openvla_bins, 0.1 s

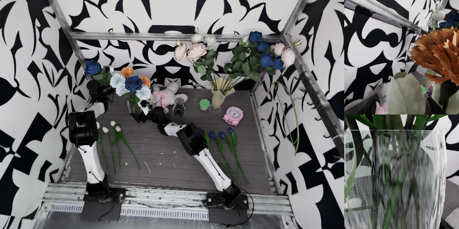R -223 -32 1114, -88 -38 28, 47 -73 50, 81. L -245 -200 1000, 84 -50 19, 47 50 -73, 54. Camera 997, 0 -57 -83

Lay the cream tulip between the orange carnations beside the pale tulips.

128 128 128 128 128 128 198 128 128 128 128 127 128 150
